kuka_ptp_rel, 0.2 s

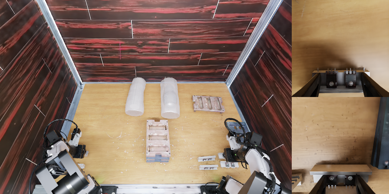R joints -33 62 27 -40 -10 -32, 174 -389 29, 29 -1 -96, 0 -100 0, 44. L joints 43 77 34 -34 14 44, 202 435 24, 33 -2 -94, -6 -100 0, 61. Camera -111 57 890, 63 0 -78, 0 -100 -1

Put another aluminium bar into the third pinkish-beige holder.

R: PTP_REL {A1 0.02, A2 -2.05, A3 4.76, A4 -8.94, A5 -0.25, A6 -1.21}
R: GRIP(0.0)
L: GRIP(62.2)
